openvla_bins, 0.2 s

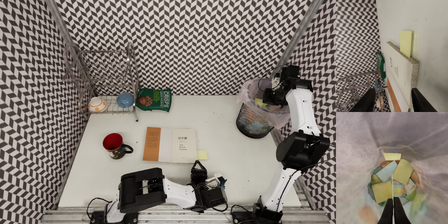R 502 -56 875, 13 16 98, 96 21 -16, 0. L 136 259 827, 6 -52 85, -2 85 52, 48. Camera 877, -1 -63 -77

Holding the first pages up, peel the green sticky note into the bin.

129 134 139 122 127 129 0 128 128 127 127 128 129 136
